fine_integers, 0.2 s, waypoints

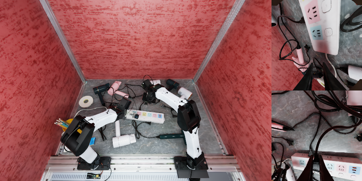R 418 -46 98, 27 14 -95, -20 -96 -19, 16. L 343 126 76, 55 -7 -83, -78 32 -54, 27. Camera -90 44 877, 62 0 -78, 0 -100 0
41758,-4581,9751,-29283,3310,-3893,1553,34323,12638,7585,-15269,21746,-5406,2656

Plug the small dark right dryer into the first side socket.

42473,-1224,8906,-29526,2850,-4347,0,33699,11465,9593,-15931,19470,-7657,2616
